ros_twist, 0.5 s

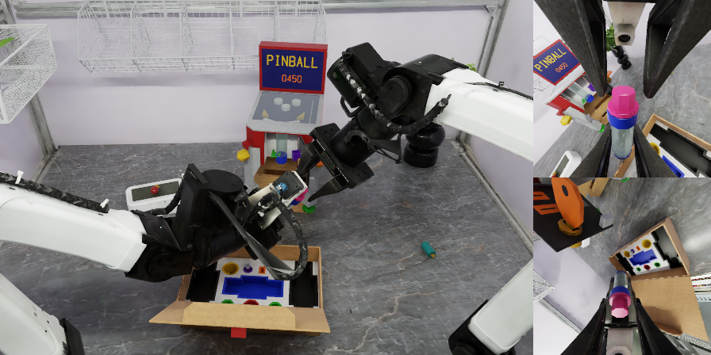R 221 -65 246, 18 57 -80, -66 -54 -53, 40. L 226 -23 196, 73 -63 -26, -66 -55 -52, 24. Camera -357 22 678, 81 -3 -58, -4 -100 0

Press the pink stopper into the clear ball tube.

right_twist: {linear: {x: -0.004, y: -0.048, z: 0.074}, angular: {x: -0.04, y: -0.18, z: 0.11}}
right_gripper: {position: 0.040}
left_twist: {linear: {x: 0.000, y: 0.000, z: 0.000}, angular: {x: 0.00, y: 0.00, z: 0.00}}
left_gripper: {position: 0.013}
